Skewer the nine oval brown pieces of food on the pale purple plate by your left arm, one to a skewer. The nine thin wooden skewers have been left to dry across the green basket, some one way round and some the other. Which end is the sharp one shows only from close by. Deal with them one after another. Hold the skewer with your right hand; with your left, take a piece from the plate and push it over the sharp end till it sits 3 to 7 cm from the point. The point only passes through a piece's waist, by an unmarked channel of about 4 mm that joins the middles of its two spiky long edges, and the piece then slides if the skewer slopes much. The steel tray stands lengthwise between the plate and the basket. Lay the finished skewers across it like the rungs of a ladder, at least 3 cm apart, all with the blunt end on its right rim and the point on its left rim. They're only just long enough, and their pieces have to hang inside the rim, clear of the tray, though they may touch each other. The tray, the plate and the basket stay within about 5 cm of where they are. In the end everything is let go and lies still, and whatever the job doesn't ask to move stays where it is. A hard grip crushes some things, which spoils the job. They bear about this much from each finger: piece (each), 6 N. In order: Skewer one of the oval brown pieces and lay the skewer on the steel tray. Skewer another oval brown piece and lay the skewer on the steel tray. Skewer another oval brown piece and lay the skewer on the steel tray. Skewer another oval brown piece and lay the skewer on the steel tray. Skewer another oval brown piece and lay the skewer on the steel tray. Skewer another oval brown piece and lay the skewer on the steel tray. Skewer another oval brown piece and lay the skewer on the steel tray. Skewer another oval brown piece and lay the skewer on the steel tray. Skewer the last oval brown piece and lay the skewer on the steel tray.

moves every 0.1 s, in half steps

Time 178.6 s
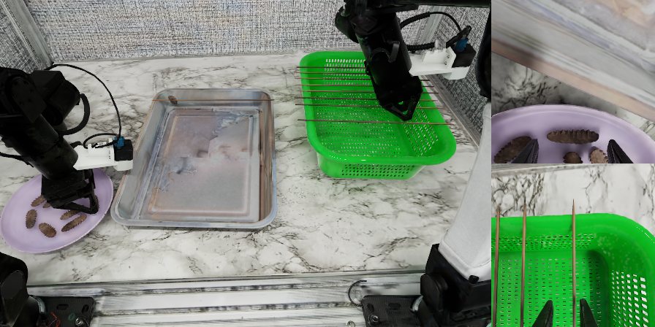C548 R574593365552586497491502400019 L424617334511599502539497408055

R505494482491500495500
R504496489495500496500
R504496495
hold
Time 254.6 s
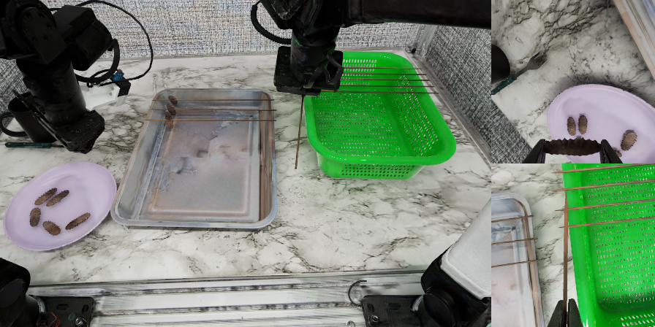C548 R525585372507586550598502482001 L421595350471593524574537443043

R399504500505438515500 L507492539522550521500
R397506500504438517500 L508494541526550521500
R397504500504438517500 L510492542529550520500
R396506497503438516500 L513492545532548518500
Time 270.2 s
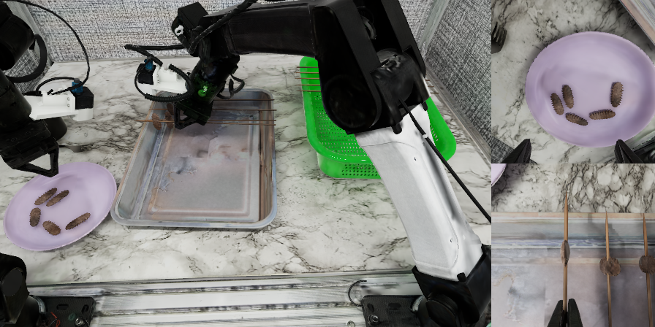C548 R461606372445584500504503600001 L412593337495600508567510426067

R502548505 L497504458477488487500
R502546507 L498504459478490490500
R502542507 L502504460480494490500
R502538505 L505502463483498494500
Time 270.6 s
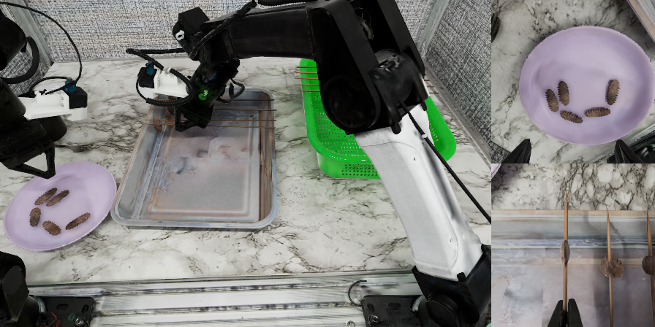C548 R461608373445584500504503600001 L411594336498600505570505429067

R505536504500500494500 L505500465485500494500
R505534504498500493500 L504500467485500494500
R505532504498500493500 L504500467485500494500
R503532503 L504500472486500497500
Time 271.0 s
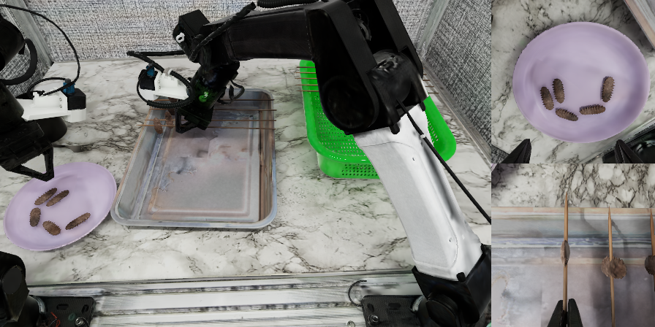C548 R462610373446584500504503600001 L411593334499600502571502430067

R503526503 L504502478490502498500
R501512503 L501502485494502500500
R499498504 L501502492
R499492504
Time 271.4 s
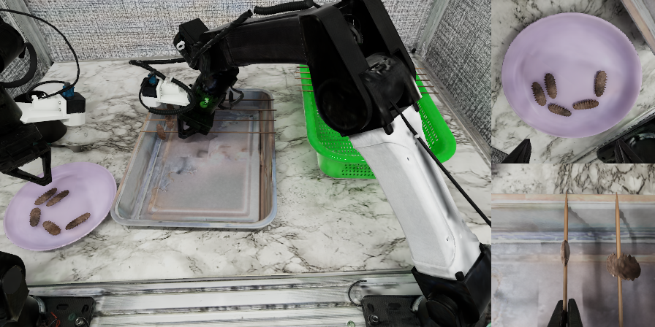C548 R462613373448585499504504600001 L412593332500600498571499430067

R499492504
R499494502
hold
hold
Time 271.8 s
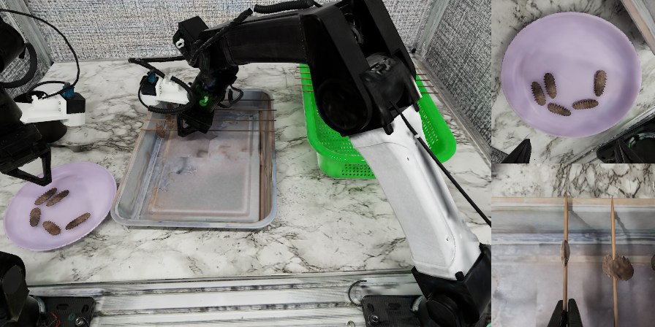C548 R462612373448585500504503600001 L412593332500600498571499430067

hold
R499502497
R498504499
R500504500499500502525
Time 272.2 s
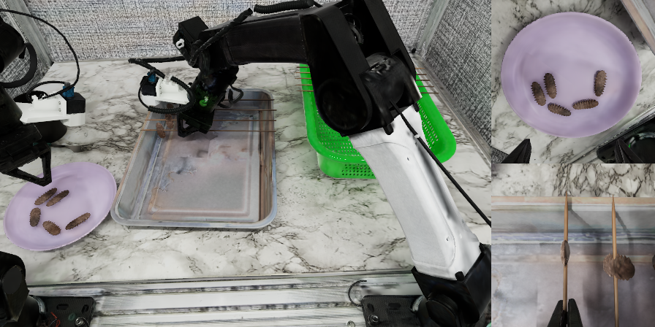C548 R462612373448585499504503600006 L412593332500600498571499430067

R500504500499500502525
R500504500499500502515
R498504499
R498504499
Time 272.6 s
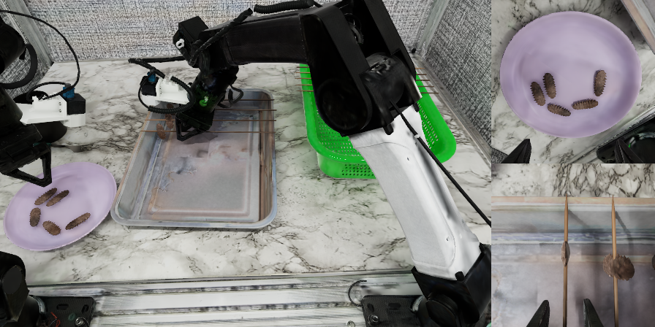C548 R462612373448585500504503600026 L412594332500600498571498430067

R498504499
R499486497503500503500 L499498502500478500490
R499468497504500506500 L499498502500458500490
R499438497509500510500 L500498500500426500494
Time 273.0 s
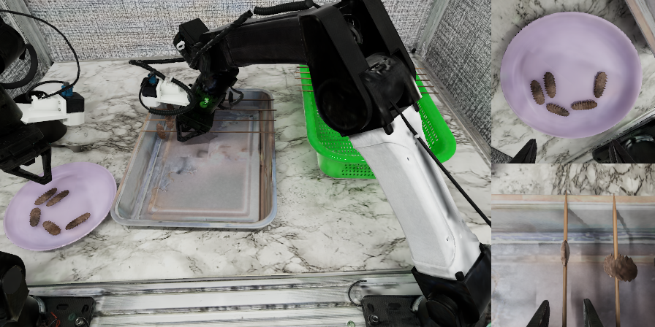C548 R462613373448585500504503600026 L412594332500600498575499433058

R495402502513500516500 L500498500500402500500
R495402502513500516500 L500498500500420500500
R511386506513500518500 L500498500500414500500
R527386508511500515500 L500498500500408500500
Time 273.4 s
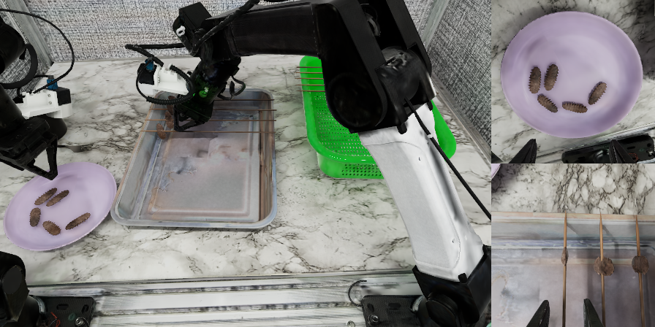C548 R462604374444583504504498600026 L412594332500600498595499470058

R534404506508500512500 L500498500500418500500
R555416508505500508500 L500498500500426500500
R571430503 L500498500500432500500
R573442500 L500498500500440500500
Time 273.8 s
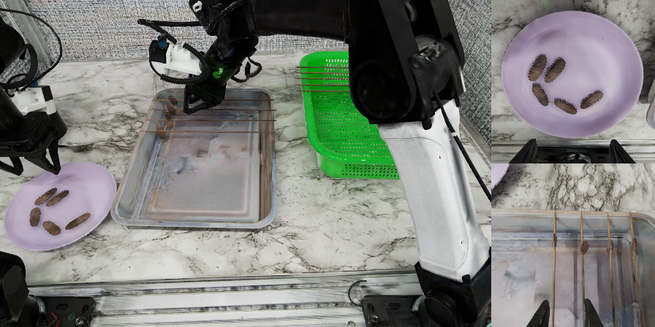C548 R469596377441581507505496600026 L412594332500600499600500504058

R579442500497498501500 L497502503502452501500
R582442499 L494504504502462501500
R573446493497496501500 L492506505502472501500
R579446494498498499500 L486510510502470501500
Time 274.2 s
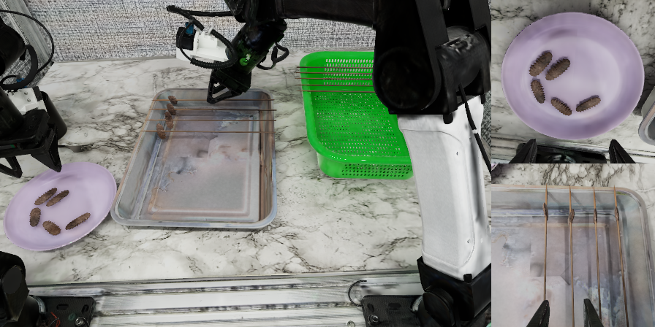C548 R481592380442581506506497600026 L412594332500600499598500519058

R583446491 L481514512504466501500
R574450490498496499500 L481514512504466501500
R581448490496496499500 L478518513504464501500
R583450491496496499500 L475520516503460503500
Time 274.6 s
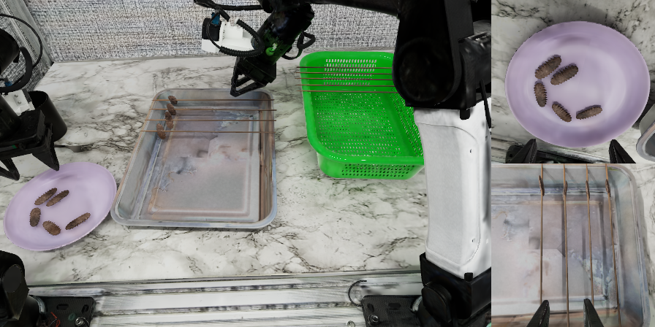C548 R493589382445583505507499600026 L410596334500600502594499533058

R572448491 L475520516503460503500
R575444494499496502500 L474522518503458503500
R579440494499496502500 L471524519503456503500
R571440493 L472522517502458505500
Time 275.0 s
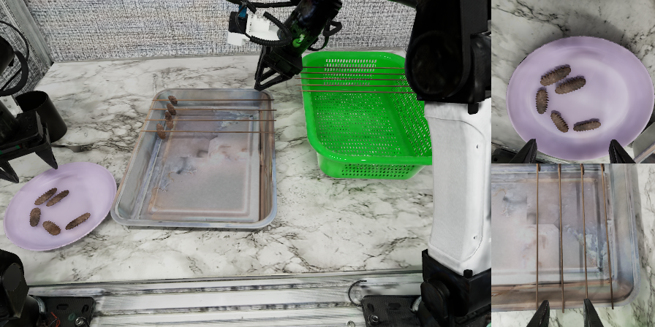C548 R504588384446584503507501600026 L407599335500600503588499547058

R578446493 L470524517502458505500
R579456489499494502500 L468526518502456507500
R569456488 L466526515502458507500
R574462492499496502495 L466528515501458509500
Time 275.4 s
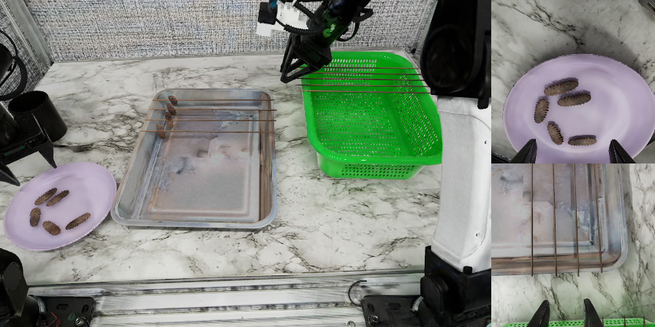C548 R518585386447585504508501600025 L404602338498600505577498564058

R576474492497496501495 L466530515501456509500
R568482489496496500495 L469528514501460509500
R571496493495496502500 L472534511499464508500
R571512493495496502500 L476538508499468508500
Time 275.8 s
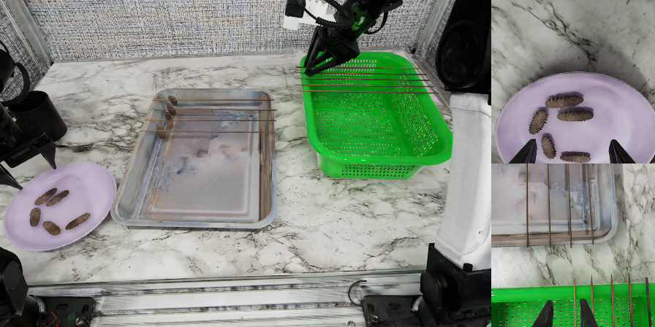C548 R530583388448585505509499600019 L402607340496600505566499575058

R563518492492496503500 L478536507499472508500
R559524492492496503500 L479532505500478506500
R547526488492496503500 L481526506502482507500
R539526487492496503500 L483524504500486506500
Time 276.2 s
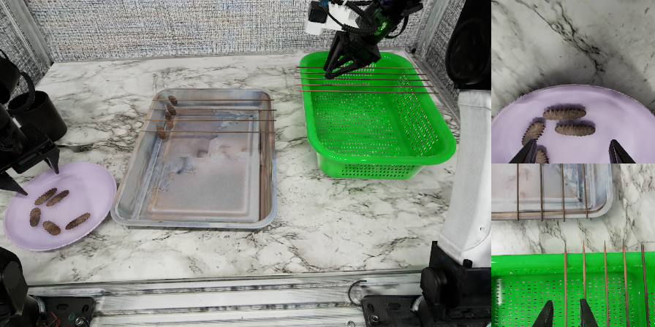C548 R541587390448585505509499600019 L401611340495600505560499580058

R534524485492496503500 L485522501498488506500
R522516487492496505500 L485516501498490506500
R518516487492498505500 L487514499498492506500
R514512486492498505500 L485514499498492506500
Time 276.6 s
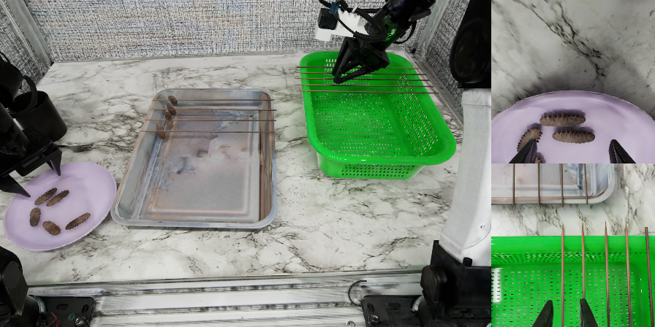C548 R545590390448585505508499600019 L401613340495600506559498581058

R514510486492498505500 L486514497496492505500
R514510486492500505500 L486514497496492505500
R515512484492500505500 L486514497496492505500
R515510484492500505500 L487516495496492505500
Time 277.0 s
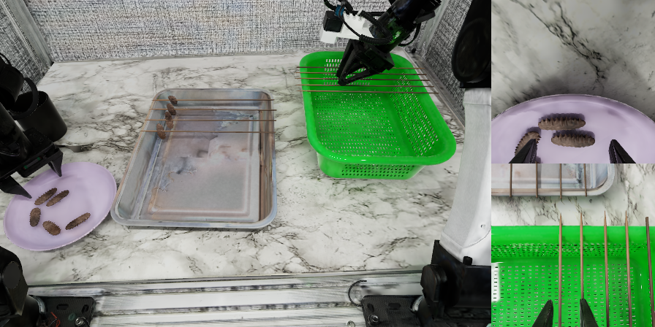C548 R548591390448585505507499600019 L401614341495600506559498581058

R512510485492500505500 L487516495495492507500
R508508486492500505500 L487512495495492507500
R501506485492500505500 L488510498496494505500
R497504484492500505500 L488508498496494505500
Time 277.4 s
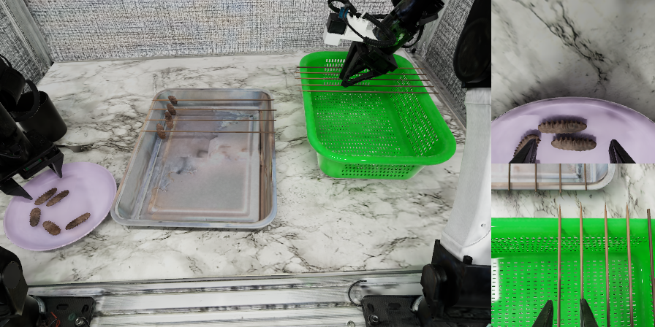C548 R549592391448585505507499600019 L400615341494600506558498581058

R497502484492500505500 L489508496496494505500
R497502484492500505500 L489508496496494505500
R497502484492500505500 L491506496496494505500
R497502484492500505500 L493502497
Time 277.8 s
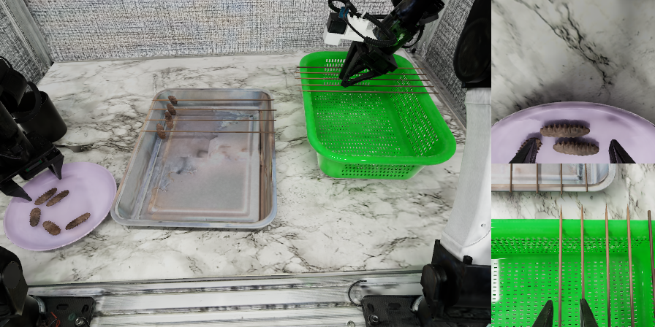C548 R549592390447585504507499600019 L400616340493600505557501582058

R499502487492500503500 L494500498
R499502491495500502500
R500500494
hold
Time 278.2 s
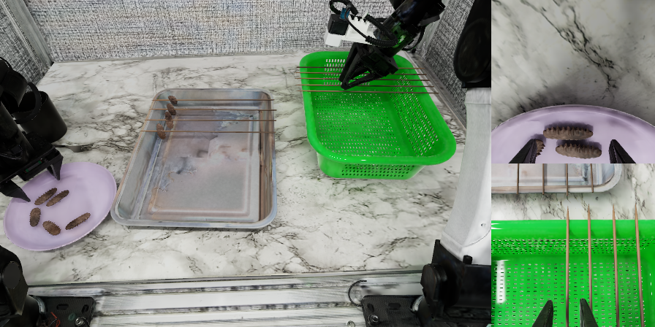C548 R549592389446584502507502600019 L399616340491600504556501583058

hold
hold
hold
R497510501 L497504497
R497520503 L494508493
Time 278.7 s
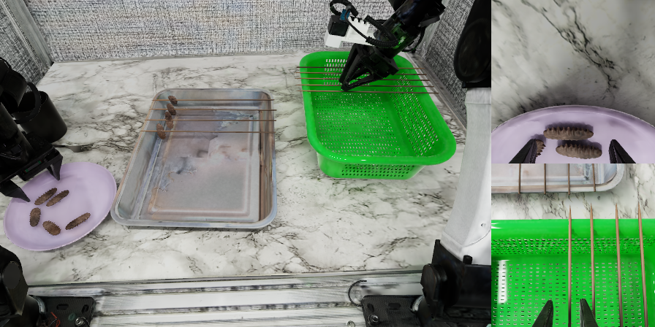C548 R549593388446584500507504600019 L399616340491600504555501583058

R496528505 L496512494
R496524511 L499516497
R497524514507500498500 L500516500
R496522516507500498500 L501516503
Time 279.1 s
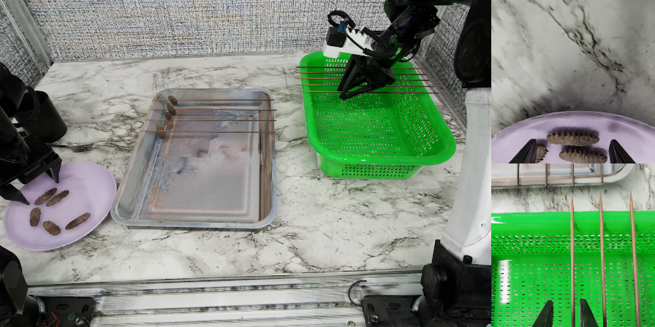C548 R549598387446584499507505600019 L398618339491600504555502584058

R497514514507500498500 L500514500
R497508514507500498500 L501510503
R496504511 L502508501
R496500511 L505508498
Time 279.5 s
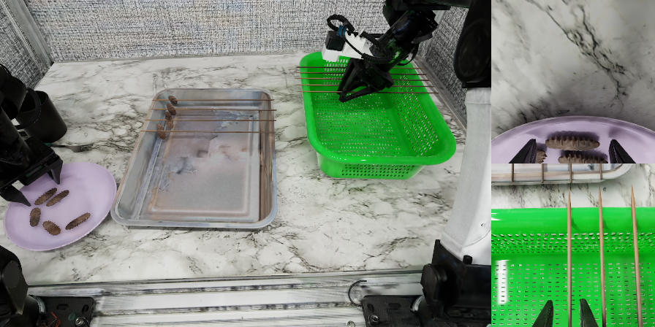C548 R549599388446584500507504600019 L398618339491600504554501584058

R496500509 L508508495
R496498509 L511510493
R497498507 L512508496
R498498506 L511506498
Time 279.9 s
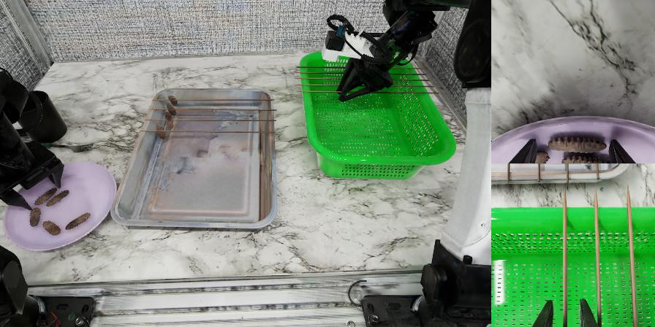C548 R549600389446584502507503600019 L398620338492600503555502584058

L511506500
L508506501
L506506502
L505506504
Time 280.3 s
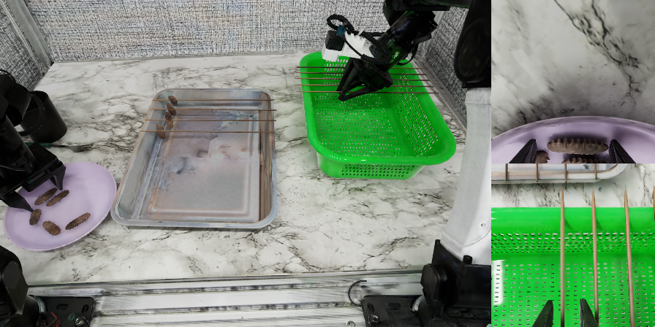C548 R549600389446584502507502600019 L399621337492600503555502584058

L505506504
L506504502
L506504502503502499492
L506504502503502499492
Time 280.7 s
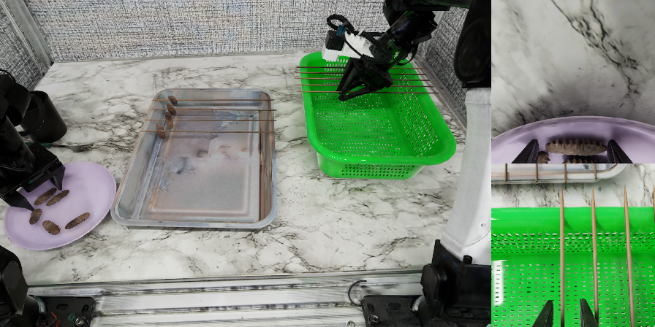C548 R549600389446584502508502600019 L399621338491600503555502584053

L506504500503502499495
L508504501
L508504501
L506502500
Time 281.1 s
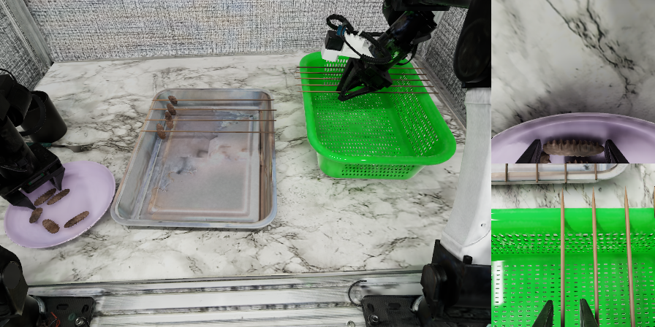C548 R549600389446584502507502600019 L399621338491599504555502583050

R502498501500500500495 L507502498499502497493
R502498501500500500495 L505502498499500497493
R502498501500500500492 L505502498
R500498500500500500493 L503502497
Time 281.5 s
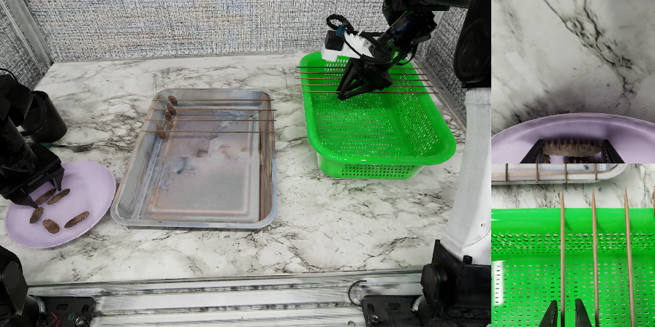C548 R549600389446584502507502600010 L399621338491599505556501583045

R500498500500500500495 L501502496
R502498501500500500495 L501502496
R502498501500500500495 L501502496
L501502496
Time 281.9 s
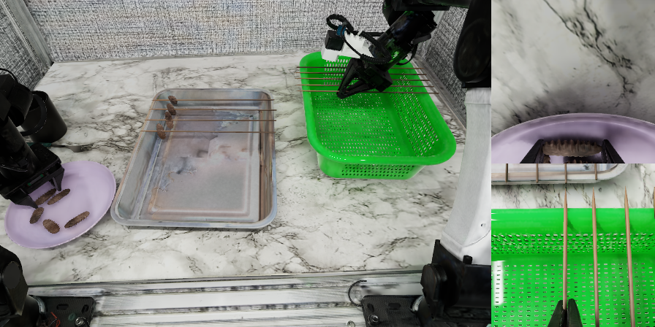C548 R549599389446584502507502600001 L399621338491599505556501583045

L501502496
L501502496
R500496500500500500506 L501498496
R500492500 L503492497
R502482501 L503480497
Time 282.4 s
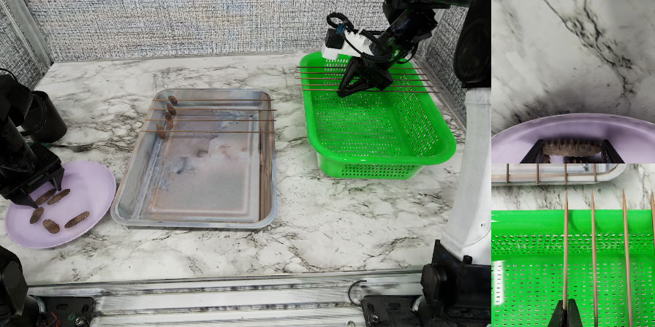C548 R549598389446584502507502600001 L399621338491599505556501583045

R500472500 L503470497
R501472498 L501464498
R501476496 L496458505
R500488494 L492460514505500504500
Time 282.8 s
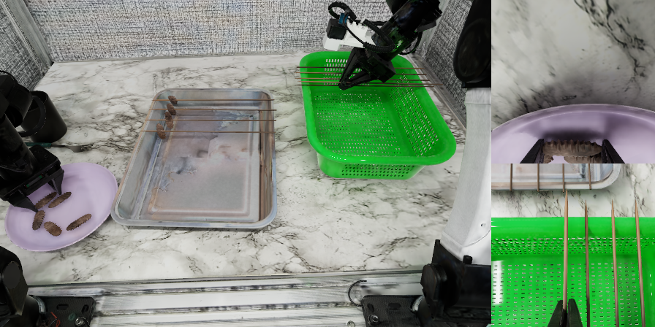C548 R549594390446584503507501600002 L401620336494600501556503583045

R500494494 L491464518509502505500
R502500494 L489470517509502505500
L488472519509500505500
L488474519508500507500
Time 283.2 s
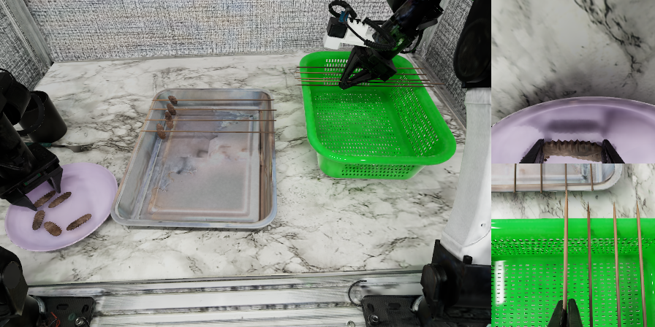C548 R549594389446584502507502600002 L401619336495600500556503583045

L490474520508502507500
L488478519508502507500
L489484511504500506500
L492494503
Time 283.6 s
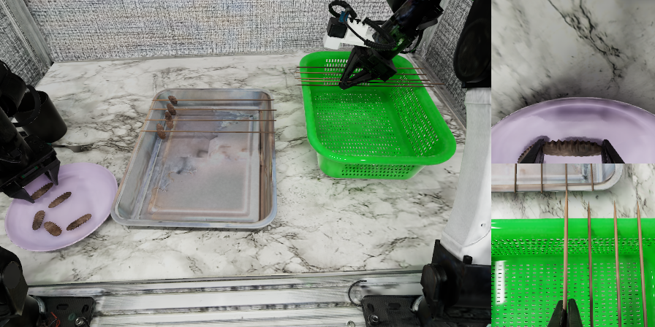C548 R549594389446584502507502600002 L400616338493600504555500583045

L494500500
hold
hold
hold
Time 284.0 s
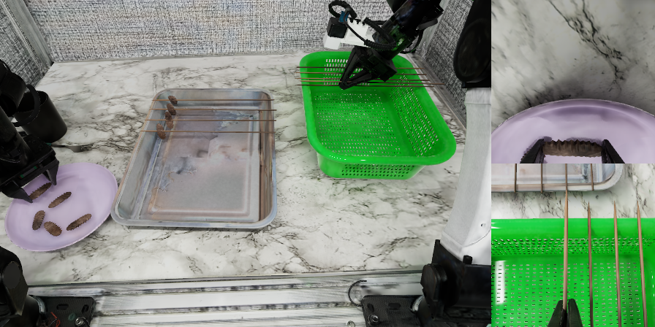C548 R549594389446584502507502600002 L400616338492600504555501583045

hold
hold
R499490497 L502502501497524501500
R498480495 L502502501497550503500
R495466492 L500500500492586503500
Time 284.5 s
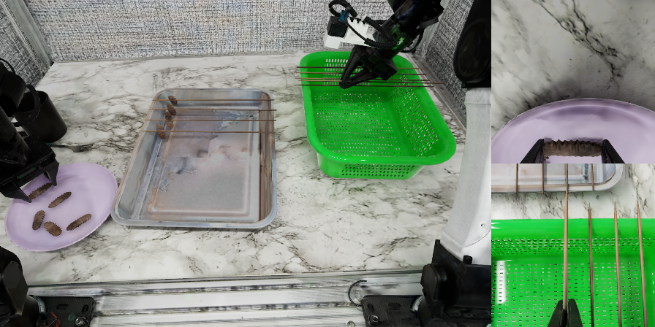C548 R549593389446584502507503600002 L400616338492600504565503576045

R492454488 L500502500490612505500
R479452483498502499500 L502502501490632505500
R464450478 L502502501487640506500
R442458472496504500500 L502502501487646506500
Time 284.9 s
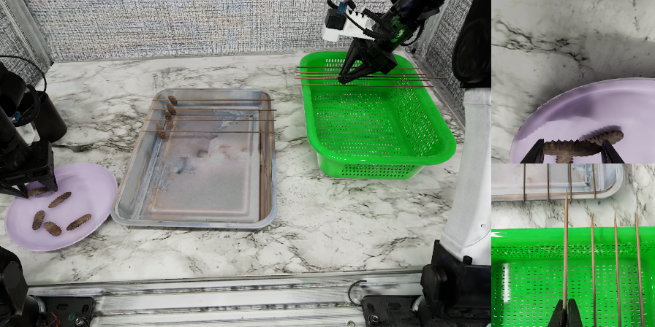C548 R546589387446584500507504600002 L399615337492600503596507527045

R431464472496504500500 L502502501487648506500
R427472472493508502500 L502502501487648506500
R428484475491508501500 L502502501487648506500
R429490479493510502500 L504502501488634504500
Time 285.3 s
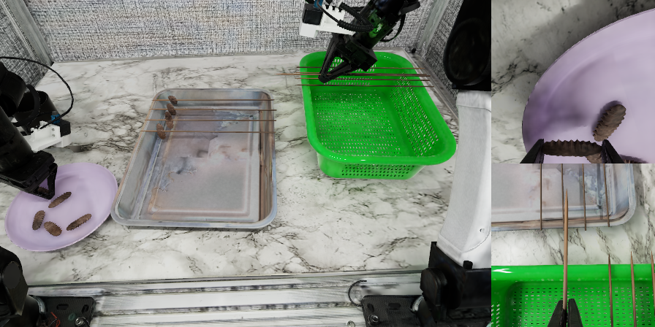C548 R536586383446584497508508599002 L399615337491600503594509466045

R430488482495510502500 L504502501490618503500
R429486484495512502500 L507476505495582502500
R428482486497512501500 L510450508499554502500
R428484486497512503500 L519432522511540506500
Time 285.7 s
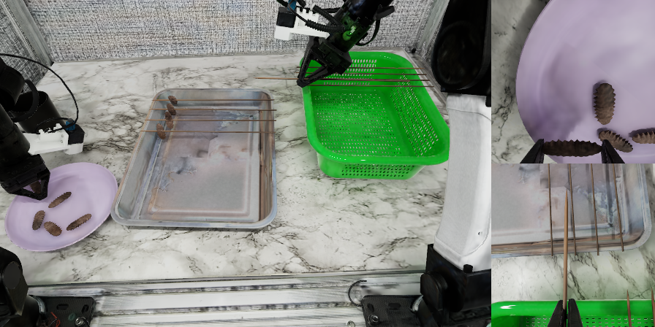C548 R523586380447584494511514598002 L398612338489599504567510427045

R429486484497512503500 L528426532520538510500
R429486484497512503500 L537442533525540514500
R428488486497512503500 L535454537527540514500
R427488485499512504500 L535462543531538514500
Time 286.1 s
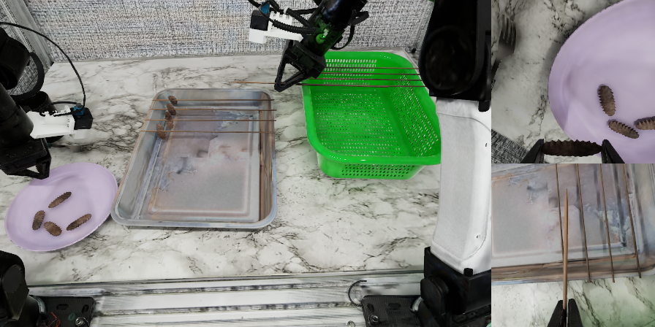C548 R512586376446584491514519597002 L403602343484597518550524416045

R428490486499512504500 L533466549536538513500
R428490486497512503500 L535468554539538510500
R430490486498512506500 L537474555541538509500
R428492488498512506500 L538476557543538506500
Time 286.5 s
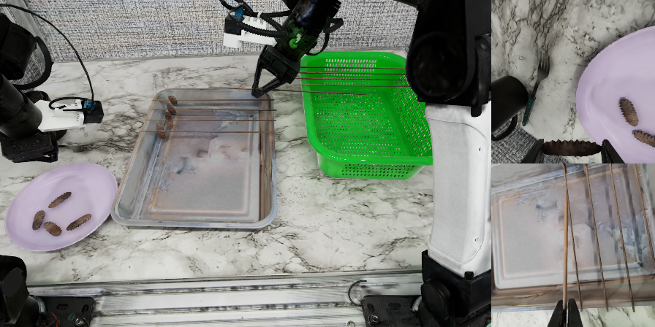C548 R501586373446584490517523596002 L408597350483591537532541414045

R427496489498512506500 L541478561545538504500
R426500487496510505500 L545476562549538501500
R425504489494510504500 L550474566551540500500
R424510491494510504500 L554474565553540496500
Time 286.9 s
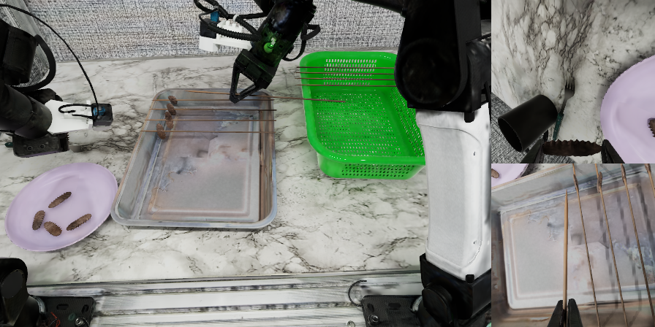C548 R491586368445583488519527594002 L412596356488582556515557420045

R423514494493512506500 L559472569556540493500
R422520496493512506500 L564472569557540490500
R422520496493512506500 L568470569558542488500
R422518496493512506500 L570464569561542487500
